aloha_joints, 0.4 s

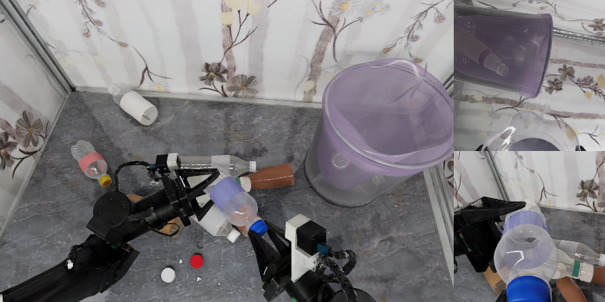R joints 44 59 34 15 4 16, 273 -52 251, 75 64 -18, 59 -76 -27, 29. L joints -23 94 40 59 34 -104, 368 38 228, 52 -85 5, 13 14 98, 56. Camera 149 -9 751, 49 5 -87, 9 -100 -1
[-0.395, 1.648, 0.702, 1.023, 0.586, -1.810, 0.58, 0.774, 1.034, 0.596, 0.270, 0.074, 0.274, 0.30]

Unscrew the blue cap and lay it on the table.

[-0.392, 1.656, 0.702, 1.029, 0.598, -1.806, 0.17, 0.780, 0.978, 0.577, 0.244, 0.076, -0.496, 0.00]
